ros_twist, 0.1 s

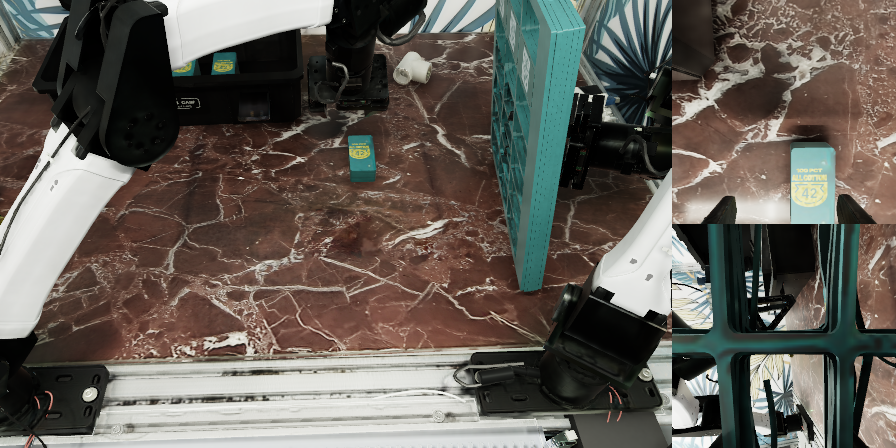R 276 -293 137, 42 89 -17, -10 -14 -98, 50. L 385 -79 96, 40 -1 -92, 0 -100 1, 59. Camera -201 -38 563, 62 -3 -78, -4 -100 1

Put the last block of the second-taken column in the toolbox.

right_twist: {linear: {x: 0.000, y: 0.000, z: 0.000}, angular: {x: 0.00, y: 0.00, z: 0.00}}
right_gripper: {position: 0.007}
left_twist: {linear: {x: -0.024, y: -0.039, z: -0.037}, angular: {x: 0.03, y: 0.01, z: -0.01}}
left_gripper: {position: 0.060}
